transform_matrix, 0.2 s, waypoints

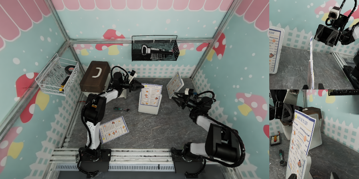R 329 -232 249, 55 83 0, 83 -55 -2, 37. L 401 -9 268, -14 -99 0, -95 14 29, 9. Camera -119 48 881, 62 0 -78, 0 -100 0
right matrix: 0.020 0.832 0.554 0.329 -0.009 -0.554 0.832 -0.232 1.000 -0.021 -0.004 0.249; gripper: 0.037
left matrix: 0.287 -0.947 -0.144 0.401 -0.037 0.139 -0.990 -0.009 0.957 0.290 0.005 0.268; gripper: 0.009

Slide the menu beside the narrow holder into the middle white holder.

right matrix: 0.021 0.832 0.555 0.329 -0.009 -0.555 0.832 -0.233 1.000 -0.023 -0.004 0.249; gripper: 0.038
left matrix: 0.281 -0.949 -0.146 0.400 -0.037 0.141 -0.989 -0.009 0.959 0.284 0.005 0.261; gripper: 0.003
